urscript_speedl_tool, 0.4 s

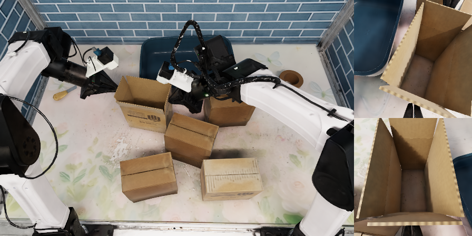R -23 552 362, -73 67 13, 21 3 98, 0. L -197 546 401, 76 65 5, 15 -9 -98, 0. Camera 715, -2 88 48, 100 2 0

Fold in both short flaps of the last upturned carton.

speedl(in_tool([0.042, 0.001, 0.041, -0.02, 0.02, 0.00]), a=5) # right
rq_move(255) # right
speedl(in_tool([0.035, 0.021, 0.043, -0.09, -0.05, -0.10]), a=5) # left
rq_move(255) # left
